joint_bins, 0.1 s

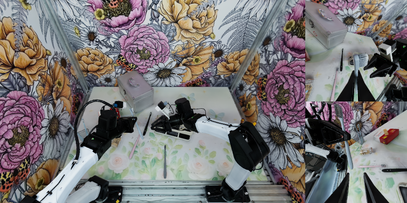R joints 33 101 61 4 -59 5, 280 49 191, -10 95 -31, 83 -9 -55, 33. L joints -22 54 42 -15 13 -26, 289 145 244, 72 -54 -43, -32 -81 49, 6. Camera -140 55 883, 65 0 -76, 0 -100 0

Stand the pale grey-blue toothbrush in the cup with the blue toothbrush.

129 125 127 122 135 130 90 130 126 129 123 123 129 0
